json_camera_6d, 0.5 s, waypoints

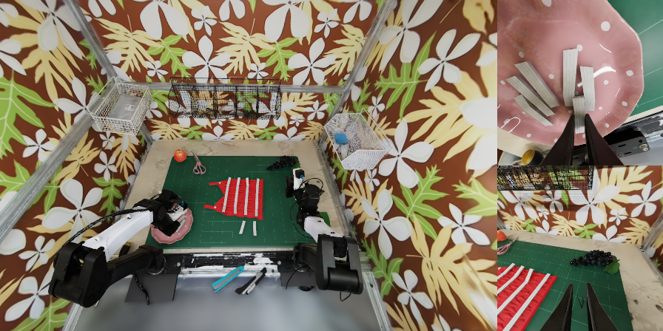R 198 61 863, -26 -63 73, 97 -19 17, 20. L -354 297 821, -4 61 79, 85 44 -29, 12. Camera 880, 2 -60 -80
{"right": {"position": [0.198, 0.061, 0.863], "rotation": [-0.029, -0.749, -0.662, 0.966, -0.192, 0.175], "gripper": 0.020}, "left": {"position": [-0.354, 0.297, 0.821], "rotation": [0.524, -0.663, 0.535, 0.850, 0.440, -0.288], "gripper": 0.012}}

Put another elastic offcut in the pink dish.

{"right": {"position": [0.198, 0.061, 0.864], "rotation": [-0.029, -0.749, -0.662, 0.966, -0.192, 0.176], "gripper": 0.019}, "left": {"position": [-0.353, 0.292, 0.821], "rotation": [0.533, -0.681, 0.502, 0.846, 0.447, -0.292], "gripper": 0.000}}
